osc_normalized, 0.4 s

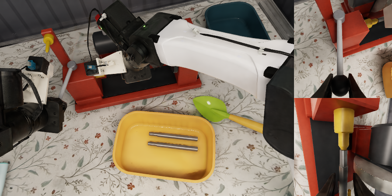R 449 -9 112, 48 19 -85, 87 -2 49, 32. L 356 179 148, 60 -20 -77, -35 -94 -3, 28. Camera 61 -12 625, 48 -4 -88, -22 -97 -8

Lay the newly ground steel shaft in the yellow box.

[-0.011, -0.001, -0.007, 0.002, 0.013, 0.001, 1.00, -0.005, -0.010, 0.000, 0.000, 0.000, 0.000, 0.54]
